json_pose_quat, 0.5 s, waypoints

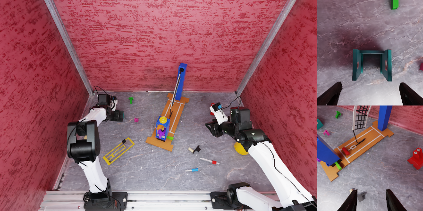R 307 -213 229, 66 35 -66, 47 -88 1, 41. L 462 334 69, 50 -6 -87, -11 -99 1, 86. Camera -127 61 893, 64 -1 -77, 0 -100 1
{"right": {"position": [0.307, -0.213, 0.229], "rotation": [0.097, -0.884, -0.223, -0.400], "gripper": 0.041}, "left": {"position": [0.462, 0.334, 0.069], "rotation": [0.018, 0.965, -0.051, 0.258], "gripper": 0.086}}

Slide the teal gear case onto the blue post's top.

{"right": {"gripper": 0.040}, "left": {"position": [0.481, 0.330, 0.036], "rotation": [0.014, 0.965, -0.052, 0.257], "gripper": 0.087}}
